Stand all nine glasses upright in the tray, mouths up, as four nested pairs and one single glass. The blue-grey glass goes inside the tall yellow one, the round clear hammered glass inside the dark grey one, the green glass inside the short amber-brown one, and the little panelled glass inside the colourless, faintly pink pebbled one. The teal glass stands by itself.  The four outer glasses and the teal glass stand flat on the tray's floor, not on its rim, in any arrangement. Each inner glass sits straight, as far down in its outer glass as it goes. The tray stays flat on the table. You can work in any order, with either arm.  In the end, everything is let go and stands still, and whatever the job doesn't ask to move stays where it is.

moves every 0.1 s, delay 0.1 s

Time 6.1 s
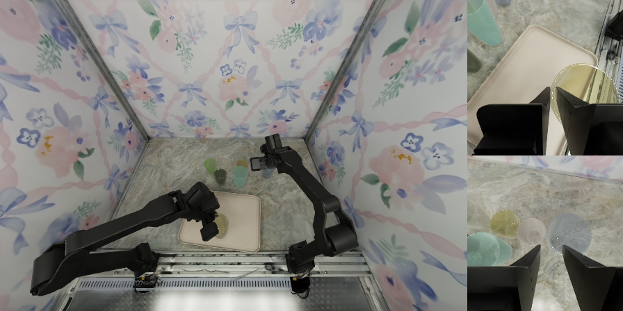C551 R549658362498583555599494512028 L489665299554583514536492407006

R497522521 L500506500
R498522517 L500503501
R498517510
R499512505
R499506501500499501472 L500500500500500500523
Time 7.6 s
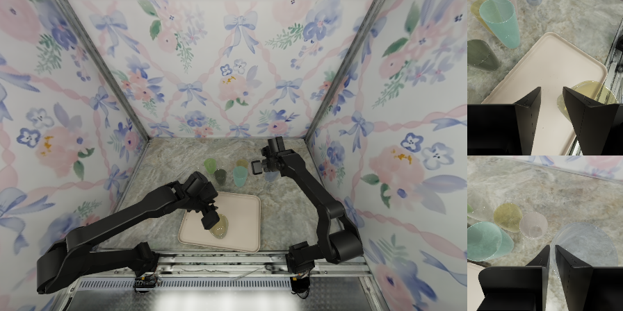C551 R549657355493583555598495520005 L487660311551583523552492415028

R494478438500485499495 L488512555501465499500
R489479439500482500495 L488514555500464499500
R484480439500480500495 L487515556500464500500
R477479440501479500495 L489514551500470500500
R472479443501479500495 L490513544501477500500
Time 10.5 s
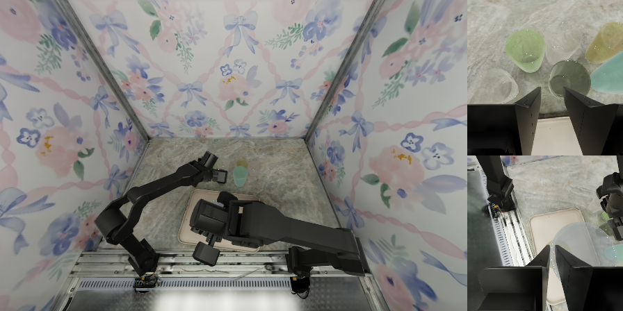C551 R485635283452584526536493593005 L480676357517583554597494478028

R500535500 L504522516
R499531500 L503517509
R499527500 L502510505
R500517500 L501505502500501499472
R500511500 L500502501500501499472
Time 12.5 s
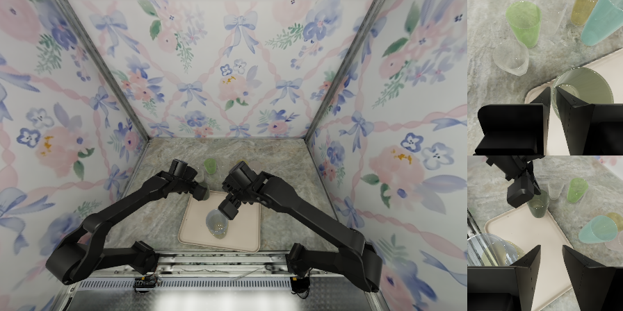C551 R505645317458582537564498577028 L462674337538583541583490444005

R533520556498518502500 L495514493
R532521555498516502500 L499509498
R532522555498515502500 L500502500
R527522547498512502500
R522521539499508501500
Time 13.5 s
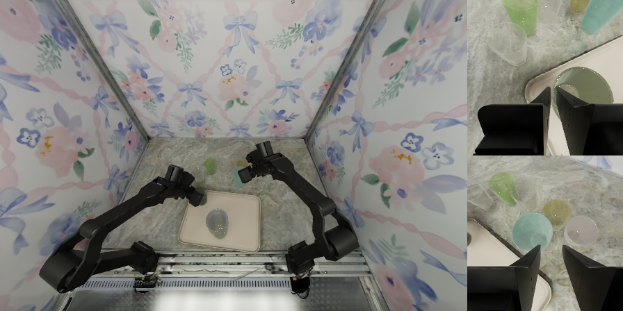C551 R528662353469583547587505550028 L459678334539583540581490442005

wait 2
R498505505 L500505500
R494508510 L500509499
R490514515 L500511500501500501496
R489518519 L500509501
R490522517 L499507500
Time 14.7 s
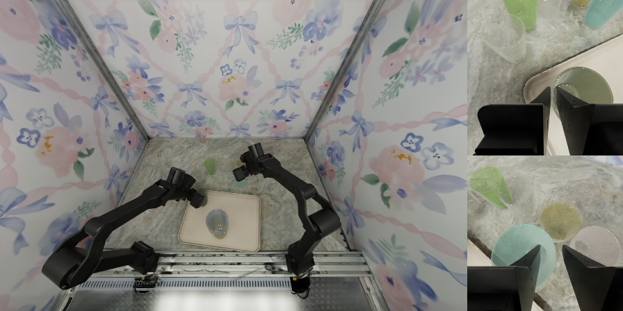C551 R522675363469583547587504550021 L459683334538583541581491442007

R499501500499500500486 L499501500500500500520
hold
R500491500
R501483499
R505476487500498500496 L500490501
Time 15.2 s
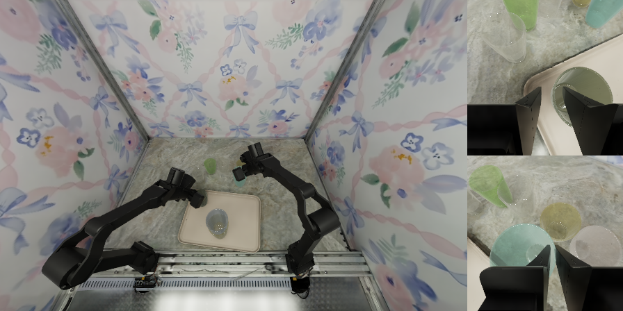C551 R522674362469583546587505550004 L459683334538583541581491442028

R510472475501496500496 L500481500
R514481457500491500496 L512478512
R515490444499488500496 L524481523501499501500
R512499437499484500496 L537482536503498503500
R507502436500482500496 L543483543504497504500
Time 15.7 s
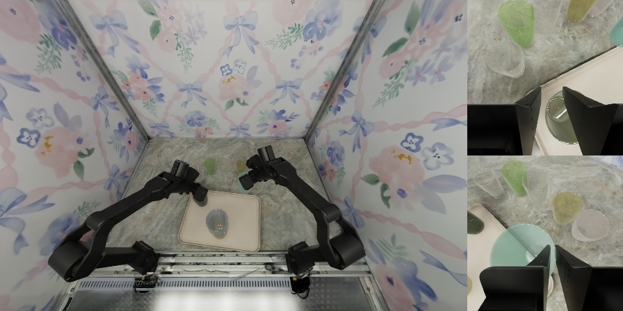C551 R528664344463583542580505560004 L466675341538583542581492442028

R501506436500481500496 L547484547504497505500
R497507436499481500496 L547485547505497505500
R491507437499482500496 L541490541504497504500
R487507438499484500496 L536495535503498502500
R485507448499488501496 L523503524
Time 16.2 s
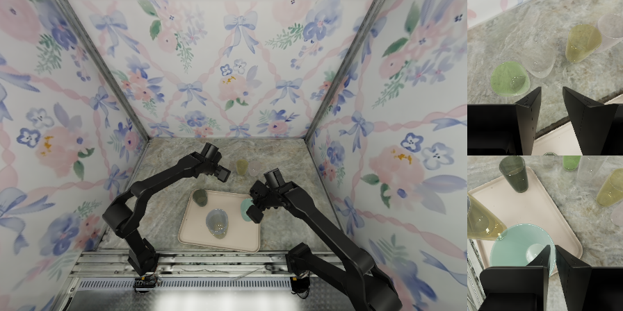C551 R526666312452583527556506583004 L489669362529582549584503445028

R486506458499492501496 L515509515
R490506474500496500496 L507507507
R494508484 L502503503
R497504494
R499501498
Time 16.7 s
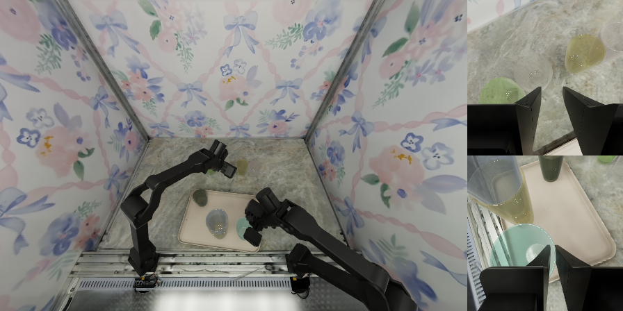C551 R521670296449583521547506588004 L494671367528582550584504446028

hold
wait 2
R499504500 L503503505
R499508500500499500496 L506508510
R500510500 L510514516
R500510500 L512518520500499501500
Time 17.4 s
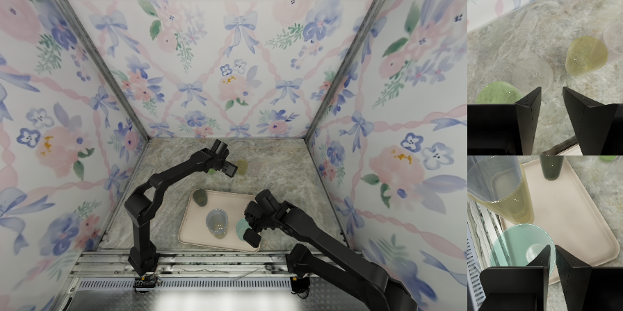C551 R520672296449583521547506588004 L496674370528582550584504446028

R500507500 L511520518
R500503500 L509522515
L506516509
L503511505
R500501500500500501524 L502505502500500500473
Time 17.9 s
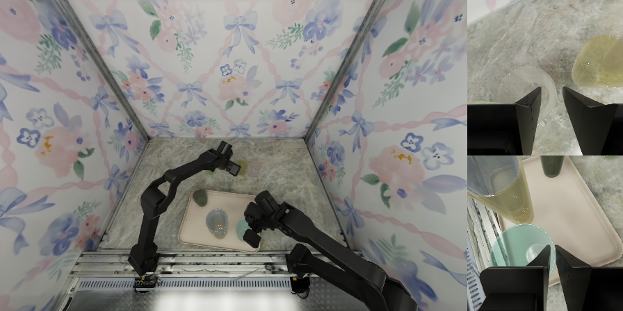C551 R520674296449583521547507588004 L500683377527582550585505447028

R500501500500500500524 L501501501500500499473
R500501500500500500520 L501500500500501499487
hold
R501491500 L500491500
R501481500 L500483499
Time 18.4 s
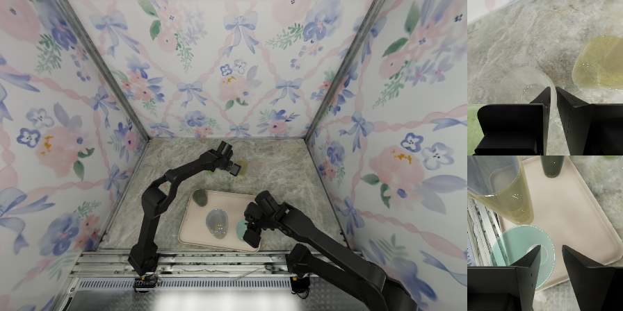C551 R520674296449583521547507588028 L500684377527582550584504447005

R505477514500503500500 L499467497
R510480528500506500500 L499455495
R517489546501512500500 L498447483501503500496
R521495557501516500500 L497446473501505500496
R524502563500521500500 L494458459500510501496
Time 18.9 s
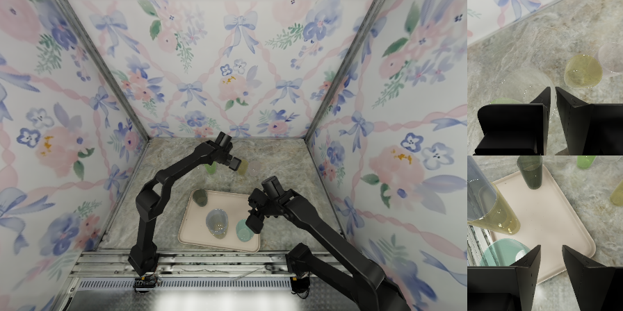C551 R526665309452583528557506582028 L499664373528582550583505445005

R524503564501524500500 L490467450500514501496
R524506564501525499500 L484485443500519502496
R524507565501526500500 L480496442500522502496
R524507564501524500500 L474505444501523502496
R524506564501523500500 L470509446501523502496
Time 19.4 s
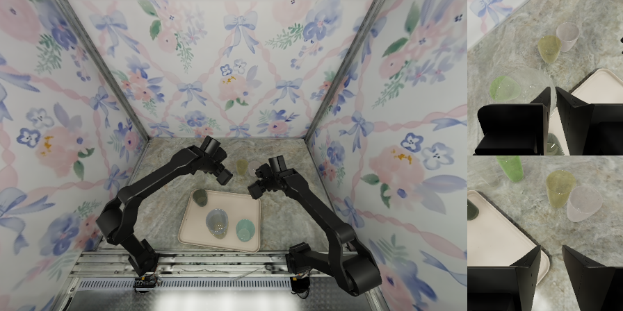C551 R538668341468583546585505552028 L492653347540583539563506423005

R521505555500518500500 L465511450501522502496
R517505546500513500500 L462510453501520501496
R512504532500507500500 L465510463500515501496
R508502523501505500500 L470508471500510500496
R504501511 L480508482500506500496
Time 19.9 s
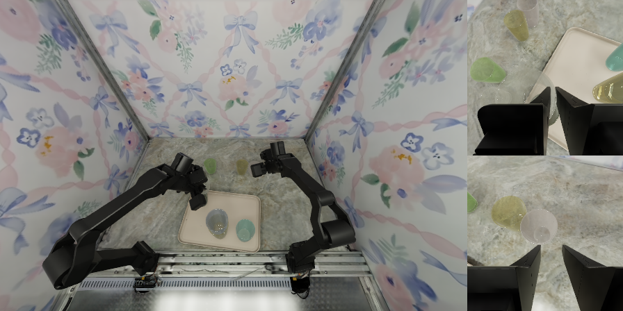C551 R547671364480583552595504530028 L474657325549583525535508407005

R501500504 L487509489500503500496
L495505496
hold
hold
hold
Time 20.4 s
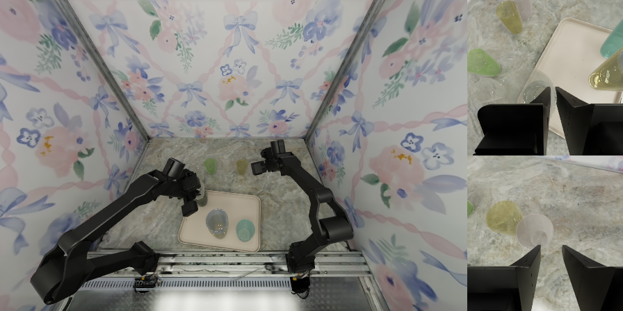C551 R548671366481583553596504528028 L469660321550583523532507406005

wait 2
R499504505 L501504500
R497507511 L502509499
R495514518 L501518499
R494517523 L500524500
R494521520 L500526500
R496521516 L500524501
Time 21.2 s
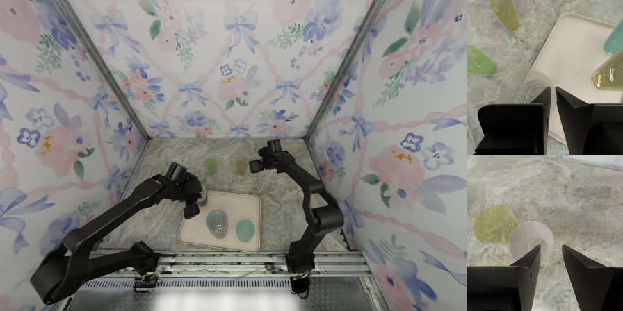C551 R546678373481583553596505528028 L470667321551583523531507405005

R497516510 L500518500
R499511506 L500513500
R500505503500500500472 L500506500
R500502501500500500472 L500504500
R500500499500500500487 L500502500500500500524
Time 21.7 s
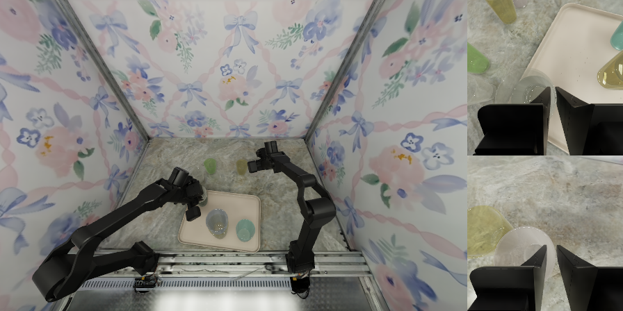C551 R545684377481583553596504528009 L470673321551583524531508405005

R500500500500500500495 L499502499500500500524
R500490499500500500495 L499493499500500501520
R500480498500500500495 L499484499
R498473482500497500495 L494476509500495499500
R495470466500494500495 L488475517499490498500
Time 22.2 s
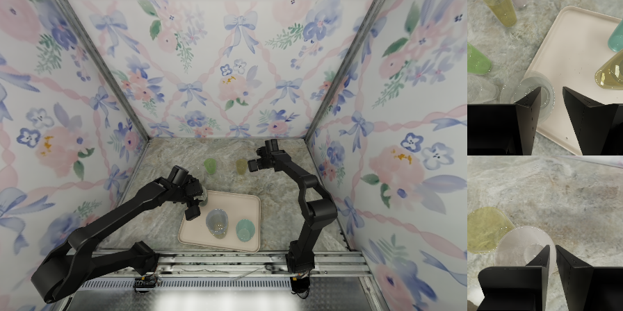C551 R545679375481583552596505528005 L470669321550583524532508406028

R488479449499489500495 L481483528498479497500
R482487440499484500495 L477492534497470496500
R472494439499479500495 L476499536497466495500
R465498441499476500495 L477501534498466495500
R453501450499474501495 L478504533497466495500
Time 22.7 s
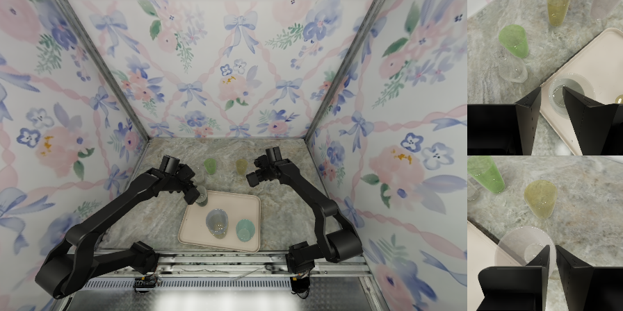C551 R536671350468584544586505551005 L460664336540582541569502428028

R447503457499474501495 L477505533497466495500
R440505468499477501495 L477508533498470496500
R437506476499480501495 L477511532498474496500
R444509486500485500495 L484514522498484498500
R452510493500490500495 L491514513499491499500
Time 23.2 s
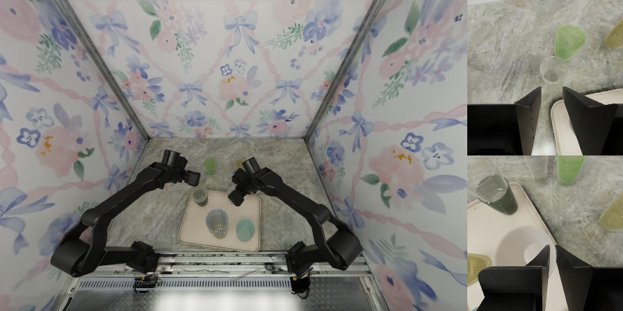C551 R507673333452584527558508581005 L450668352521582554596495471028

R471513498500496500495 L498509505
R484514499 L498504502
R495509501
R498504500
hold
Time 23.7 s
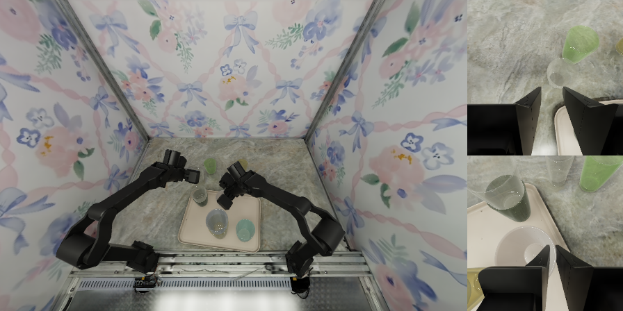C551 R496679332451584524553508584005 L448671354518582554597494476028

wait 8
R500503501 L501504505
R500508500 L503507511
R500510500 L504513518
R500509500 L505517523
R500506500 L505521521
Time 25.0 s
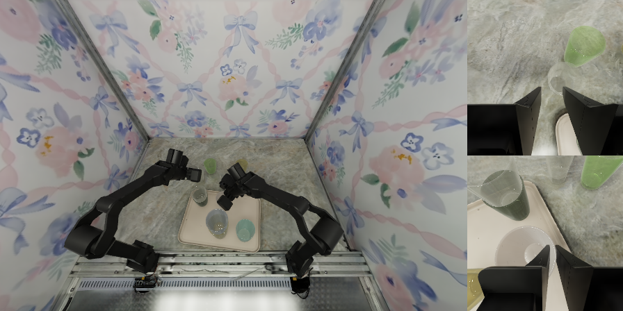C551 R496681332451584524553508584005 L449675359518582554597494477028

R500503500 L504521516
L502515510
R500501500 L501510505
R500501500499499500523 L501505502500500500473
R500501500500499500523 L500502501500500500473
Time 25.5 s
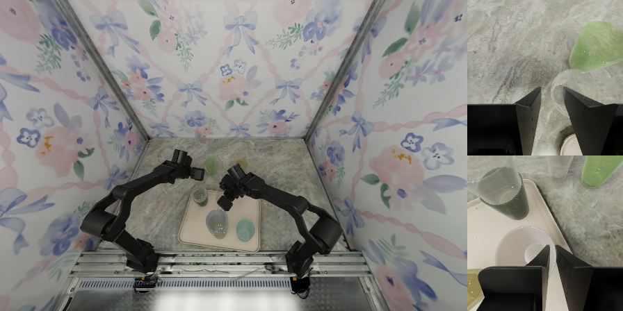C551 R496682332451584524553508584007 L450683365518582554597494477020

R500501500500500500519 L500500500500500500487
hold
R500491500
R501483500
R513481505500502500500 L502489500
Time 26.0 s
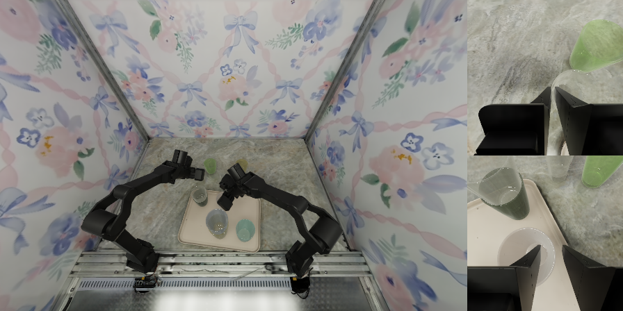C551 R496681332451584523553508584028 L450684365518582554597494477004

R525484510500505500500 L503480499500501500497
R539487521501512500500 L521469495500508500497
R546487528501516500500 L538466491500515500497
R548487537501522499500 L551466483500526501497
R545487542501524499500 L555469477500533501497
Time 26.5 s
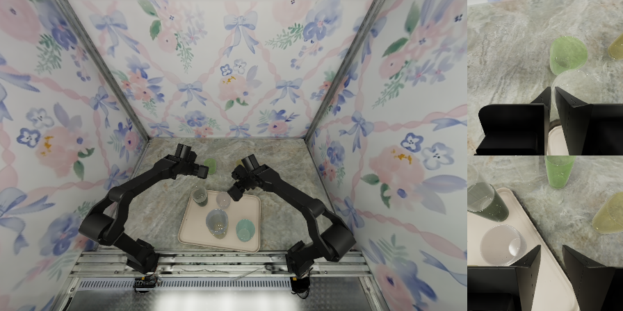C551 R513673341456584532568507573028 L461672363526582551593494463004

R537488549502524500500 L551474471500537501497
R531492553502523500500 L547477468500537501497
R521496547501517500500 L541480461500537501497
R514499541501512500500 L540480455500538501497
R508505528500507500500 L533486454500531501497
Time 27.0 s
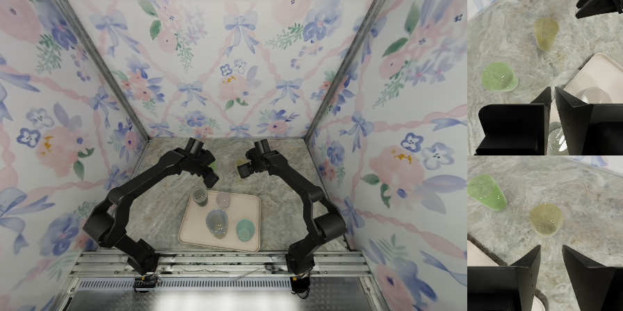C551 R529669364472583548590505544028 L484659346550583525553494415004

R504508518500504500500 L527491456500524501497
R502507508 L516503471499513501497
R500503503 L508511484499506500497
R500500500 L502509494
L501502498
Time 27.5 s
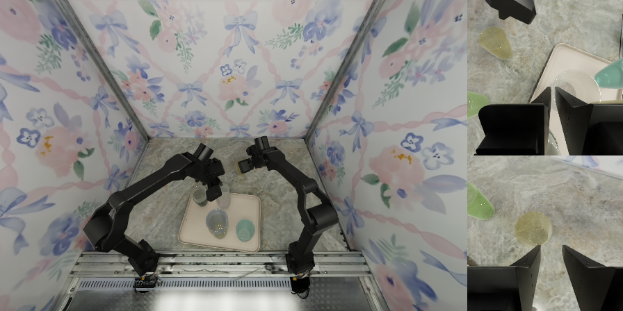C551 R531671370474583549592504540028 L493659331554583509525494403004

hold
hold
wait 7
R497503506 L499504500
R494506512 L498509500
R492513518 L499517499
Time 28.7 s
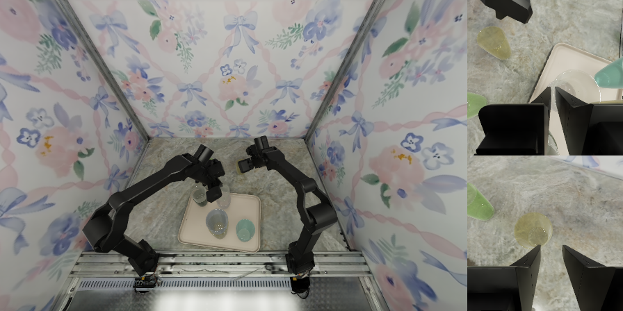C551 R530672372474583549592504540028 L493660331555583509525494403004

R490518522 L500522500
R490521520 L500527500
R493522517 L500529500
R495516510 L500528500
R498511506 L500524500
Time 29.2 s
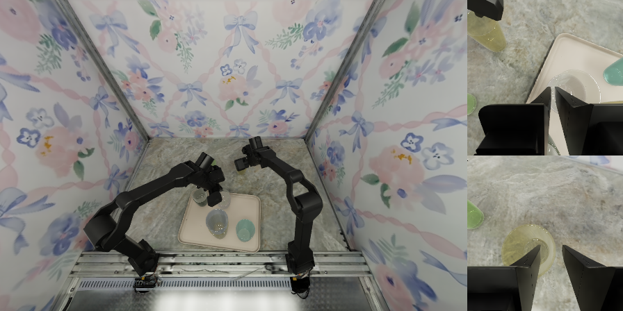C551 R526682380474583549591505540028 L493672331555583509525494403004

R499505503500500500472 L500516500
R499502501500500500472 L500510500
R500501500500500500487 L500505500
L500503500
L500501500500500500525
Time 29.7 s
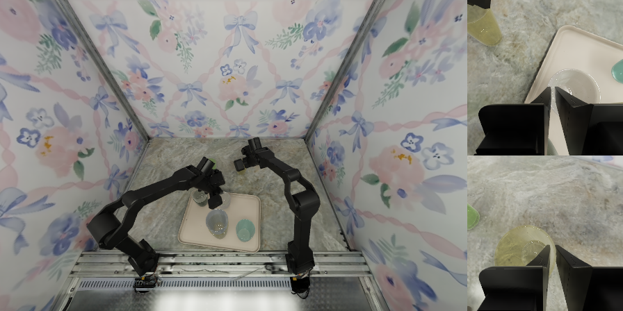C551 R526684381474583549591505540005 L493678331555583509525494403004

L499501500500500500525
R501492499 L500492499500500500520
R500482498 L500484499
R501477483 L492483510501496500500
R502478468 L485488520501493500500
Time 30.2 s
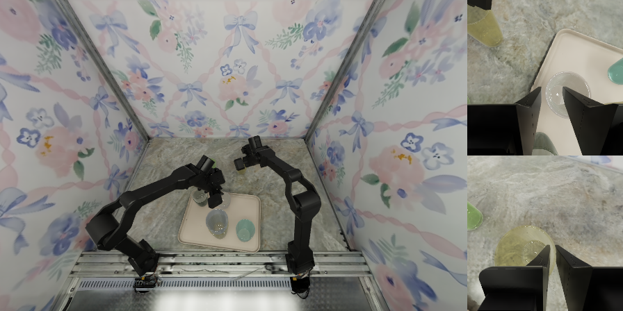C551 R526680380474583549591505540005 L493674331555583509526494404027

R504485450499501501496 L475493534500483500500
R505490440 L469495543500476499500
R506495436499501501496 L464499547500470499500
R506498436499501501496 L465499546500468499500
R506500436 L465500546500467499500
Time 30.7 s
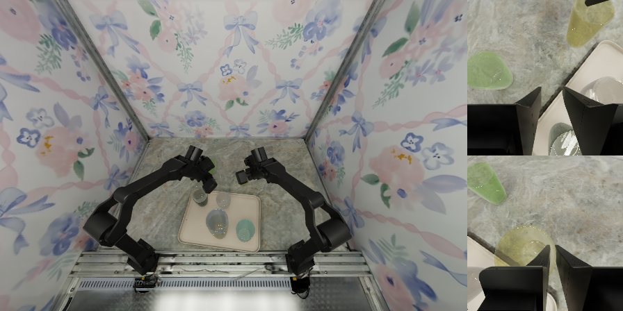C551 R527674353474584548592506539005 L479671350548583529559494419027

R506501436499501501496 L464499548501467499500
R505506447 L469500541501474499500
R504509457 L474500534500481499500
R502512475 L482500524500489500500
R501514487 L487500517500493500500
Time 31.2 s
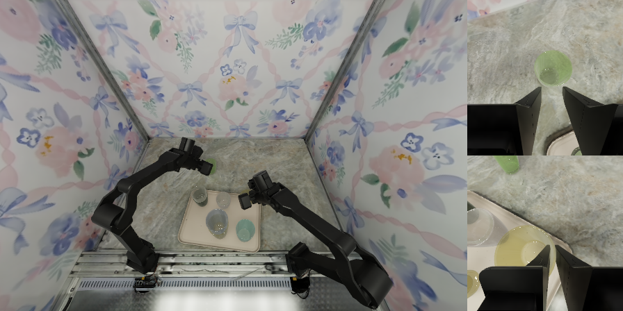C551 R529676326474584547592507538005 L465671370532582548588494452027

R501509496 L493500508500497500500
R500502499 L497500503
hold
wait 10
R500505500 L503503506
R501510500499501500496 L505507511
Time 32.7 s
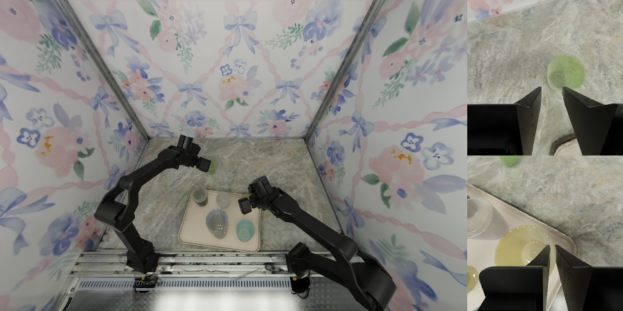C551 R529679324474584548592507538005 L462672374529582549590494456027

R501511500 L508515517
R500510500 L510519521
R500507500 L508522519
R501504499 L507522515
R500502499 L505516509
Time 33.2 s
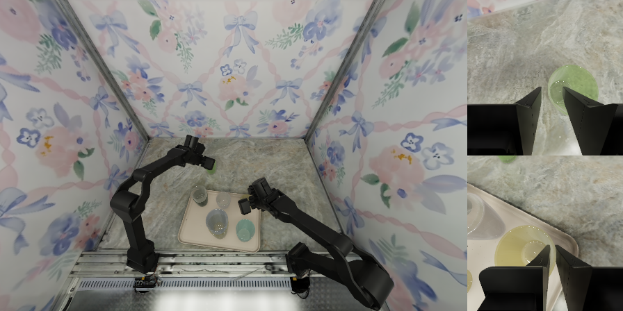C551 R529682324474584548592508537005 L466680382530582548590494456027

L502511505
R500501500500500500524 L500505502500500500473
R500502500500500500524 L500502501500500500473
R501502500500500500520 L501501499500500500487
L500502499
